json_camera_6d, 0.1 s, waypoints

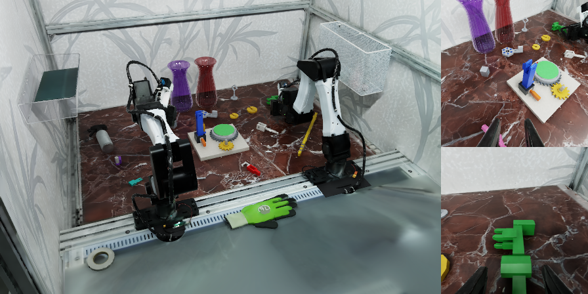R 261 -197 1640, -15 -34 93, 99 -9 13, 55. L -170 -114 1229, 29 -12 95, 95 19 -26, 25. Camera 861, 0 -80 -60
{"right": {"position": [0.261, -0.197, 1.640], "rotation": [-0.041, -0.937, -0.346, 0.987, -0.091, 0.129], "gripper": 0.055}, "left": {"position": [-0.170, -0.114, 1.229], "rotation": [0.153, -0.974, -0.169, 0.945, 0.194, -0.262], "gripper": 0.025}}

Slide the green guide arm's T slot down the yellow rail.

{"right": {"position": [0.260, -0.194, 1.654], "rotation": [-0.051, -0.946, -0.320, 0.988, -0.096, 0.125], "gripper": 0.056}, "left": {"position": [-0.170, -0.114, 1.230], "rotation": [0.145, -0.975, -0.167, 0.947, 0.186, -0.260], "gripper": 0.026}}
